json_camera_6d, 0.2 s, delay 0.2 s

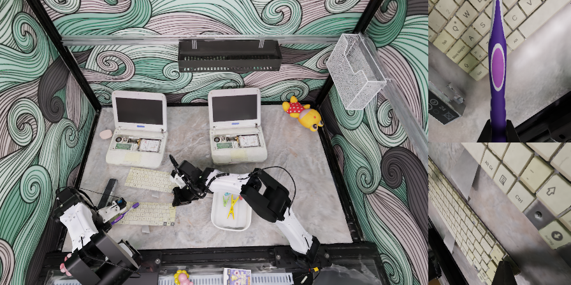R -159 251 990, -62 60 49, 65 6 76, 0. L -402 316 891, -1 53 85, 71 60 -37, 13. Camera 987, 1 -53 -84
{"right": {"position": [-0.159, 0.251, 0.990], "rotation": [-0.430, -0.795, 0.428, 0.652, 0.055, 0.756], "gripper": 0.000}, "left": {"position": [-0.402, 0.316, 0.891], "rotation": [0.708, -0.595, 0.382, 0.707, 0.604, -0.369], "gripper": 0.013}}

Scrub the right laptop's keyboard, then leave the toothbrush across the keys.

{"right": {"position": [-0.154, 0.255, 0.996], "rotation": [-0.424, -0.790, 0.444, 0.679, 0.047, 0.732], "gripper": 0.000}, "left": {"position": [-0.399, 0.313, 0.889], "rotation": [0.711, -0.600, 0.365, 0.703, 0.610, -0.366], "gripper": 0.011}}
